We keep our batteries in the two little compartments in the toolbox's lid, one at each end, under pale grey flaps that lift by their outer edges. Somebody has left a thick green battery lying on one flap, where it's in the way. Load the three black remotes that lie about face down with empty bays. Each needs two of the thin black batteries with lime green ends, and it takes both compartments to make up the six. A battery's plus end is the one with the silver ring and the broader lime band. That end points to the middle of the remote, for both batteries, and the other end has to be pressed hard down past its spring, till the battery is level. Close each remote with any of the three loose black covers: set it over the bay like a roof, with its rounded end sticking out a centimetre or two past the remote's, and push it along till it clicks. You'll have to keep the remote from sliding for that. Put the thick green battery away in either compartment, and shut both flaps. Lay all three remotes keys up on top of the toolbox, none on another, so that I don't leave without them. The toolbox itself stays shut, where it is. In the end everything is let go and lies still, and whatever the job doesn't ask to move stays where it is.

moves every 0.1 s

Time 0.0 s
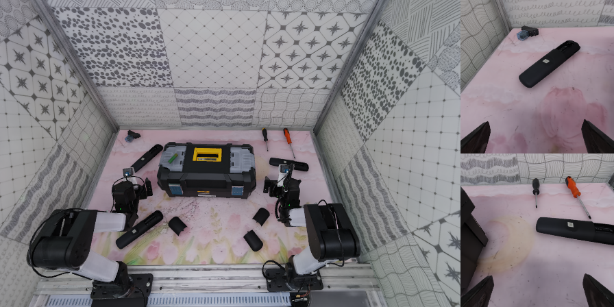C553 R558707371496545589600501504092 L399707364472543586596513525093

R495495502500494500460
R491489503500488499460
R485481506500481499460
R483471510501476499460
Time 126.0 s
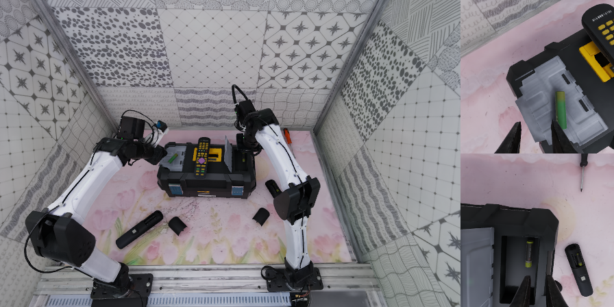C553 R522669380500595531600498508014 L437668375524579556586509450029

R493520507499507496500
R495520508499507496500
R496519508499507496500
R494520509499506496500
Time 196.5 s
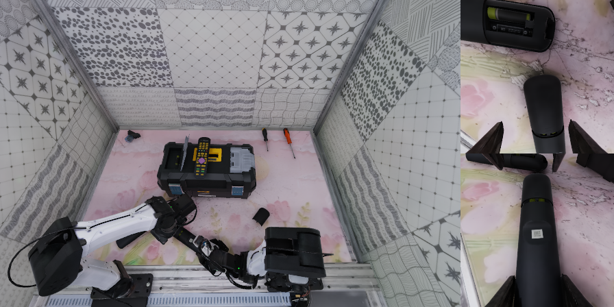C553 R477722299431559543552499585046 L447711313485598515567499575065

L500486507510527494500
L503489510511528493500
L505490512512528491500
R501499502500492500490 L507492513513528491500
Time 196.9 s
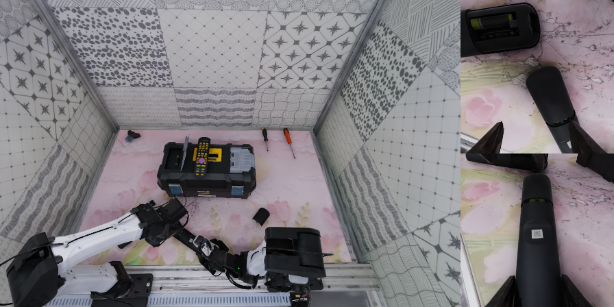C553 R477722299431559543552498586046 L445710310495598521585493553065

R503499504500486500490 L508492513513528490500
R504498504500479500490 L509491514514528490500
R506497503501476499490 L509491514514528489500
R505497499501473499490 L509490514515527489500
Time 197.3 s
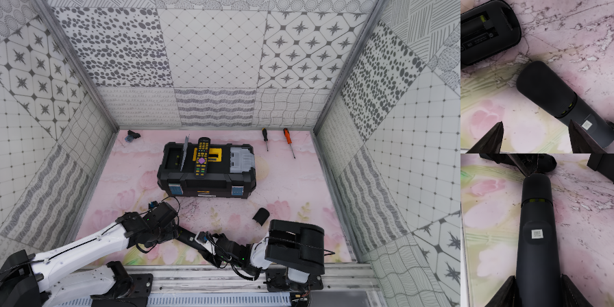C553 R478722302425559531538499592046 L444711308508597524595486527065

R504498495501471499490 L510490514515527489500
R503500492501470500490 L511488515516528488500
R503500490501470500490 L511487515516528487500
R502500489501478500490 L511486515517528486500
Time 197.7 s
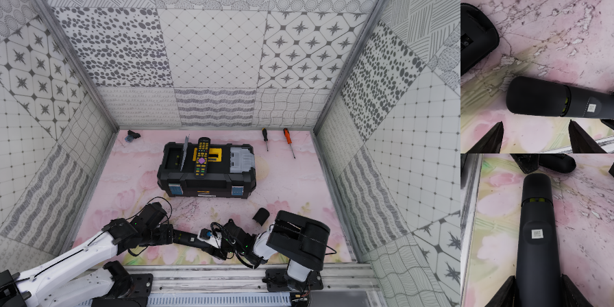C553 R479722304420558514516499599046 L444712306523594525597476501065

R500500489500485500490 L511485514518528486500
R499500490500490500490 L512485514519528486500
R499500491499493500490 L512484513520528485500
R499500491498494500490 L512483513521528485500
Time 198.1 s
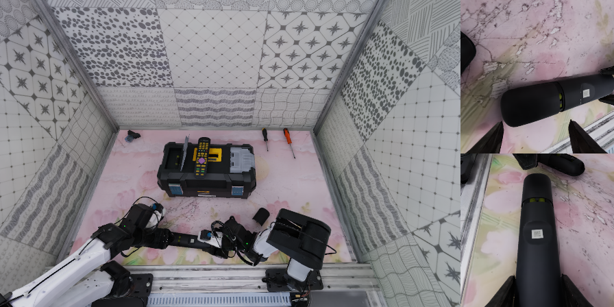C553 R479722304419558510510496599046 L444712305539589523591466476065

R499500492498495500490 L511483513522529485500
R500500492498496500490 L511482513523529486500
R500500494498497500490 L511483512524529487500
R500500494498498500490 L511483511525529488500
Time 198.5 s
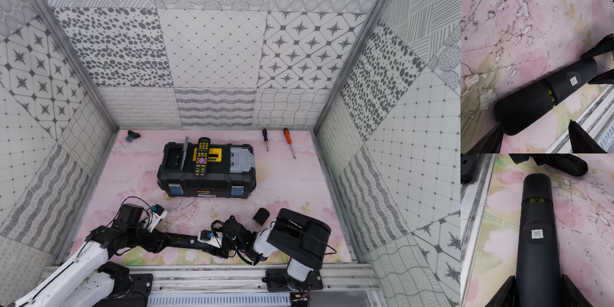C553 R479722303419558508508497600046 L445711304555581519577459452065

R500500495 L510485510526529488500
R500500496 L508486509526528489500
R500500497 L507488508526528489500
L506488507527528490500
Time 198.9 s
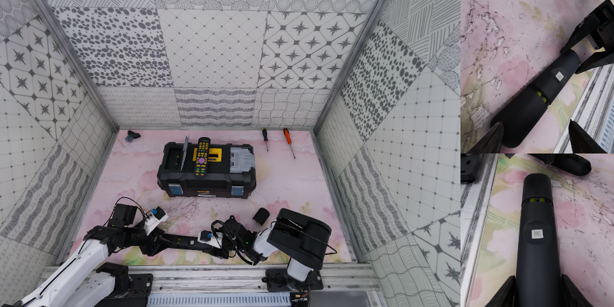C553 R479722302419558507507498600046 L446710303567573515558462428065

L506490505527528490500
L505491504527528491500
L505492505527527491500
L504494506527526491500
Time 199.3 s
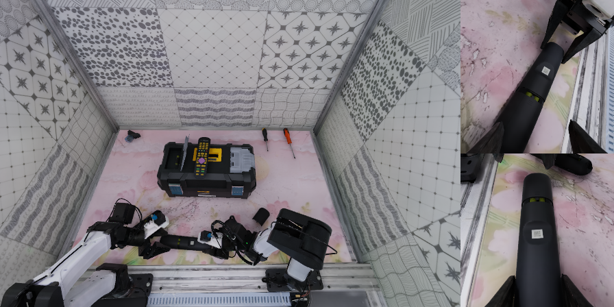C553 R479722302419559506507498600046 L447711300575566506534469411065

L503494507527526490500
L502495509527524491500
L502495512527523491500
L502495513525519492500
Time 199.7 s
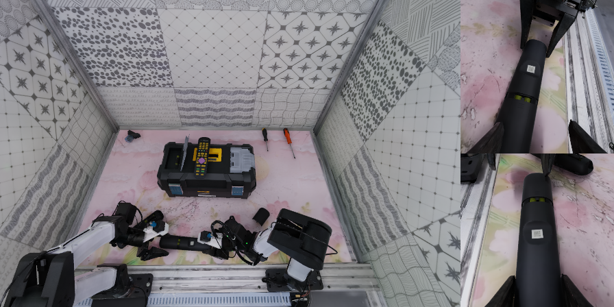C553 R479722302419559506506499600046 L447713298580560495510479403065

L501496514523516493500
L501498514521513494500
L500498514518510495500
L500497514515506496500
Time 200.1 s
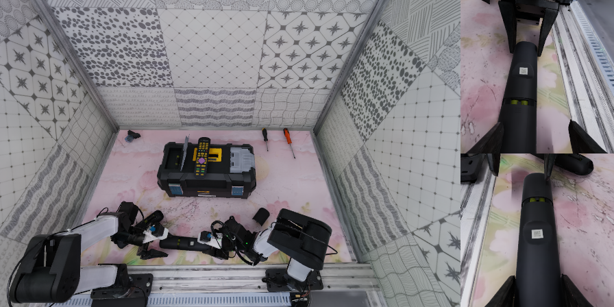C553 R479722302419559506506499600046 L448714298582557490495490401065

L499495515513503497500
L499494515510501497500
L499494515508499498500
L500495514507499498500
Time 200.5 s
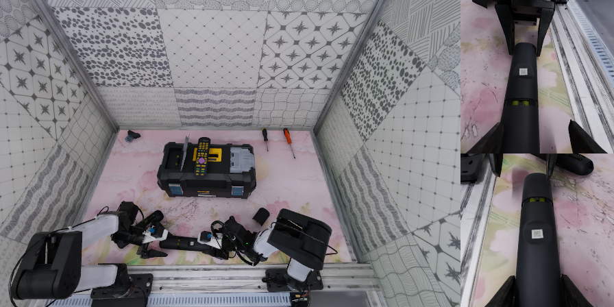C553 R479722301419559506506499600046 L447714298582556490492494400065

L500495514507498498500
L500495513507499498500
L500496510506499499500
L500498507504499499500
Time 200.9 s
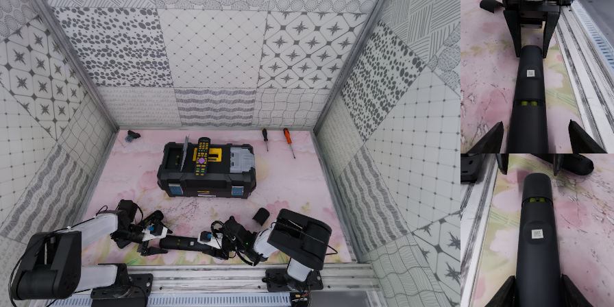C553 R479722301419559506506499600046 L447713301583556493493498400065

L500499503
hold
hold
hold
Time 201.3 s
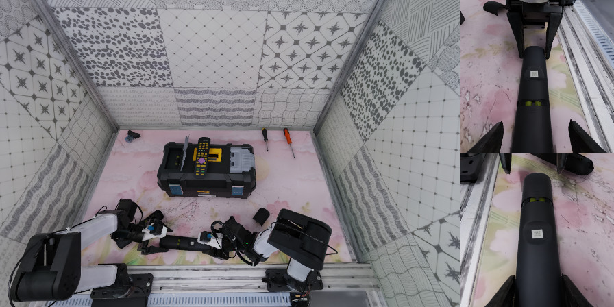C553 R479722301419559506506499600046 L447712302583555495494500400065

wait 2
L499507501
L499512502500500501500
L499515502
L499513501
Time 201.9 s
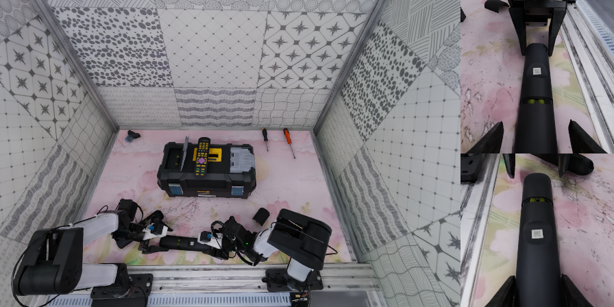C553 R479722301419559506506499600046 L447715303583555496494501400065

L499512500
L499512499
L499513497
L499512496
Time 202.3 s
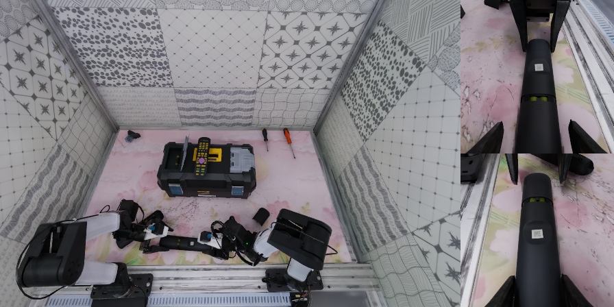C553 R479722301419559506506499600046 L447717304583555496494501400065

L499512497
L499512497
L499510497
L499507496
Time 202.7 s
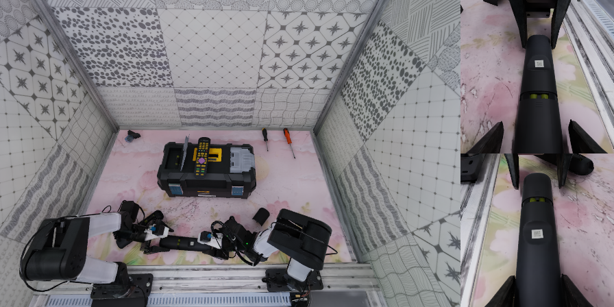C553 R479722301419559506506499600046 L447719304583555496494501400065

L499505496
L499505495
L499505495
L499505495
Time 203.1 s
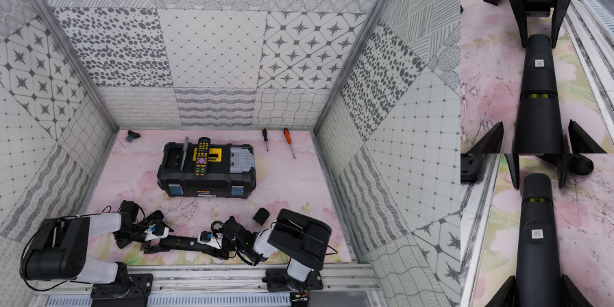C553 R479722301419559506506499600046 L447719304583555496494502400065

L499504496498501501464
L499503497499501501464
L499502499499501501481
L499502499499501501483
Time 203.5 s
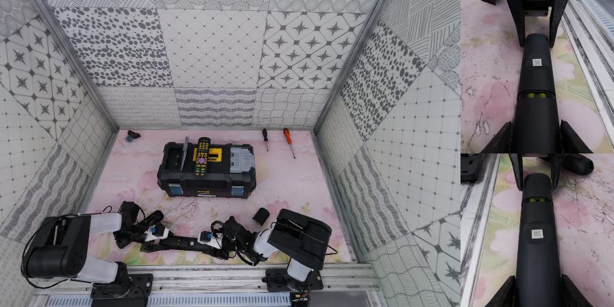C553 R479722301419559506506499600046 L447720303583555495494501400048

L499502499499500501483
L499502499499500501483
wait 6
R497498500501499501490 L501502497
R495497499 L502502495499501500490
R489491500502498504490 L506498492497502497490
R483486501503498507490 L509495489496502494490
R478480502504497509490 L513491485494502491490
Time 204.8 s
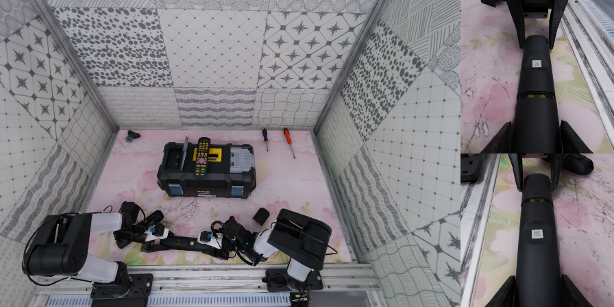C553 R479722301419558506506499600046 L448720303584554495493501400048

R472474503506496512490 L515488482493502489490
R468469504507496514490 L517484480492502487490
R463464505508495516490 L519481477490503484490
R459459505509494518490 L521478474489503482490
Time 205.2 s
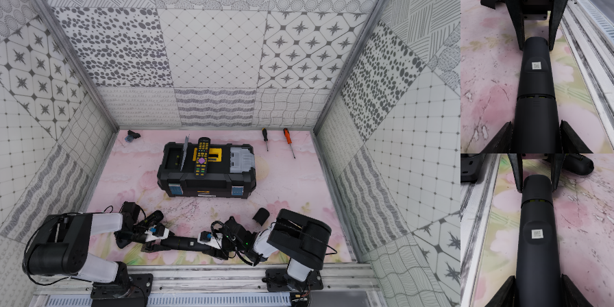C553 R479722301419558506506499600046 L449720303585552494493501400048

R455454506510494520490 L523475472487503480490
R457455506509494520490 L520476474488502482490
R500500500500500500490 L500500500500500500485
R500500500500500500490 L500500500500500500485
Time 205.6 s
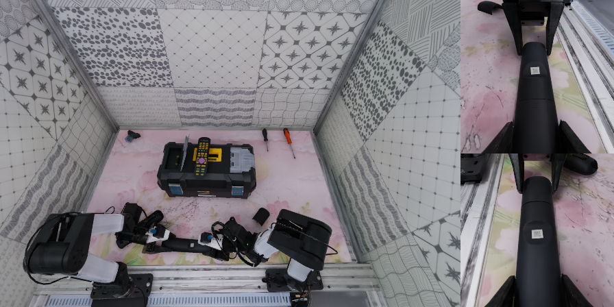C553 R480722300419558504505500600046 L450719301586550493491500400046

L501499499500500499485
R498499500 L501499499
L501499499500500499521
L501499499500500499521
L501499499500500499516
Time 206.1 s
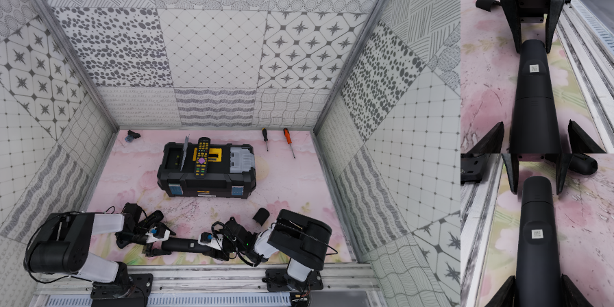C553 R480722300419558504505500600046 L450720301585551492491499400065

L502496500
L503496500
L502496500
L493484502
L484472505
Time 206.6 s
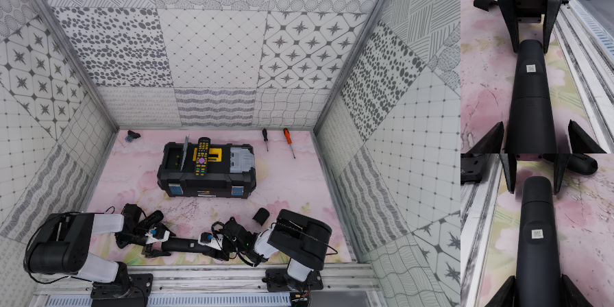C553 R480722300419558504505500600046 L449719300586551492492498400065

L485473505
R498492499 L487468505498498498500
R498486498 L490464500494496497500
R498482498 L490462502493495497500
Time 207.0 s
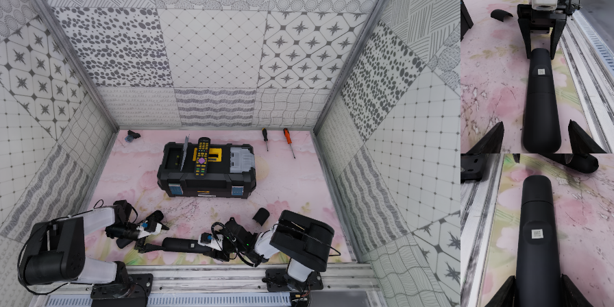C553 R480722299420560504505500600046 L444710304587549496497498400065

R497478500 L490458506492492496500
R494473502501499503490 L491456506490491495500
R491469503501499505490 L490452508489489494500
R488470505502499507490 L494463505491492494500
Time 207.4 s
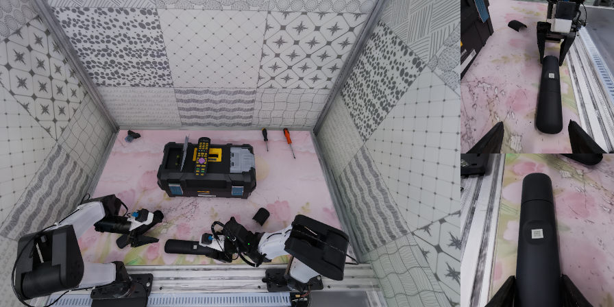C553 R483721298424564503505502600046 L440698308588547502506492400065

R486462508499503513490 L494460508488489492509
R484453511496507518490 L494455511486485491509
R483443513492511524490 L493453517486481491505
R482435514490513529490 L495456517487481491500
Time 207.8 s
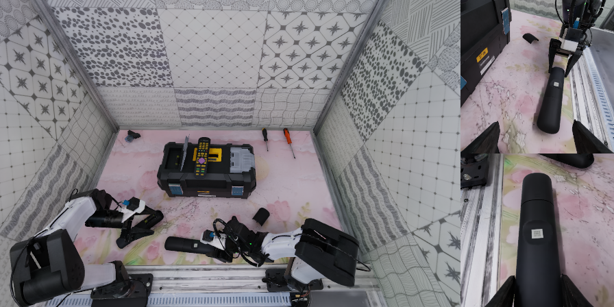C553 R484717298422562504512509599046 L437687312590543510519483403073

R483433516488514531490 L499463514486481490500
R481430517488514533490 L500467515486481489500
R480427518489514534490 L502468517487481489500
R481425518489514535490 L503467519488481489500
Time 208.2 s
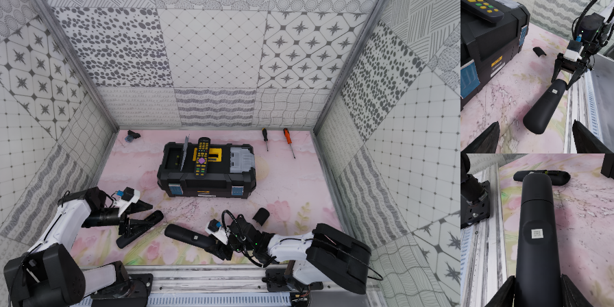C553 R483709301414551509526527593046 L437679315590538521534468412073

R483424519489514536490 L505467522490481489500
R485423520490514537490 L506466523491481489500
R488423519491514537490 L510466522490482488500
R490422518491514537490 L511468522489482487500
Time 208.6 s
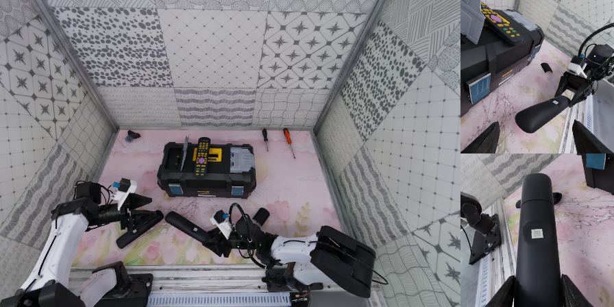C553 R482701303409538515533548581046 L440671319588533534546458422073

R491428516497511532490 L508476518491487489500
R493428516497511532490 L508475521492487489500
R496428517496512533490 L510474523492486489500
R500427517495514536490 L516472523493484489500
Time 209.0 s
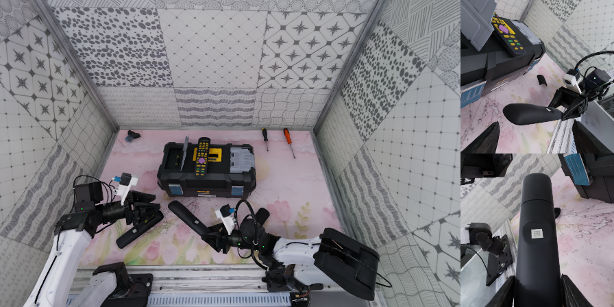C553 R482695306406527522535562570046 L445666322587528539548443434073

R503425517494515537490 L517468526494481489500
R505423516494515539490 L517467531495479488500
R503428512498511534490 L508473529498482491500
R505428512499511534490 L508472530499481490500
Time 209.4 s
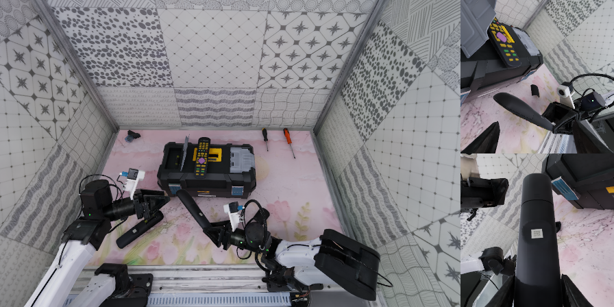C553 R483689309407516533533575557046 L451661326585526546550432446073

R506427513498512535490 L511471530499480489500
R508425514496513538490 L519469530499480487500
R508423517494513539490 L521468532499479485500
R509422520493513540490 L519468536498477484500
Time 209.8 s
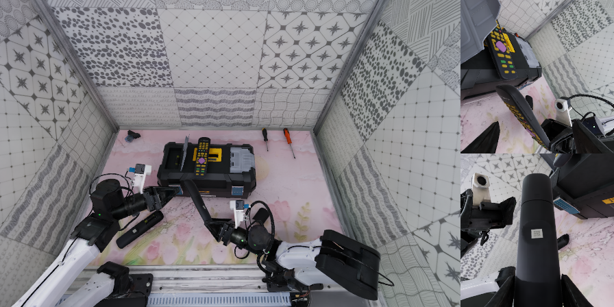C553 R485682313410504544526586544046 L460658331581523554549423459073

R507423523493512540490 L518466536498476483500
R505429517497509535490 L508467530502480486500
R503426519497509536490 L507460529504480485500
R503422523497510537490 L510454529504480484500
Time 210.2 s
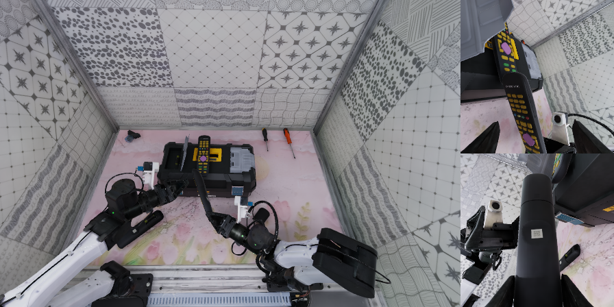C553 R485677318416496553515594530046 L466659336574523563548416474073

R502427519499508533490 L508456524506484486500
R502426520499507534490 L510456523505484485500
R504435514501505529490 L502459520507485486500
R503434516501505530490 L505459520506486486500
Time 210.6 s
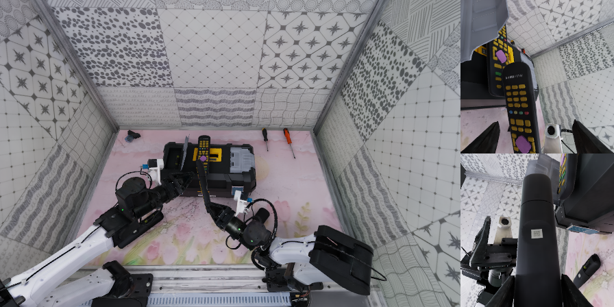C553 R483671323421490560503598520046 L471656340569521569545413482073

R503434516501505530490 L505459518506487486500
R503433516501505530490 L505459518506487486500
R504434515502504529490 L504460517506488487500
R507440510504503525490 L501462514507491489500
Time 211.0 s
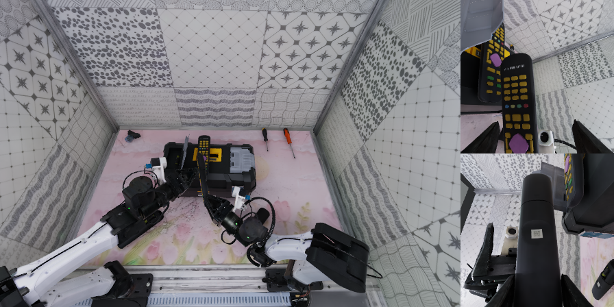C553 R482666327425486564493599513046 L474654343565520573542410487073

R507444509505503523490 L500463513507492489500
R506445508506503522490 L500464511507492489500
R505443509506503522490 L502465510507493489500
R505442509506503523490 L503465510507493490500
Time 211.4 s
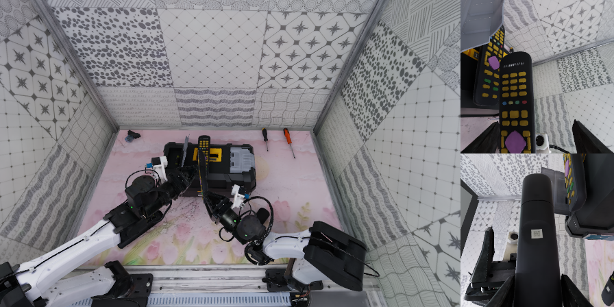C553 R481664329427485567488599510046 L474653344563519575539409490073

R506442508506502523490 L502465511507493490500
R506444508506502522490 L502464510507493490500
R508446505507502520490 L500466509507494490500
R508448503508501519490 L499467508508495491500
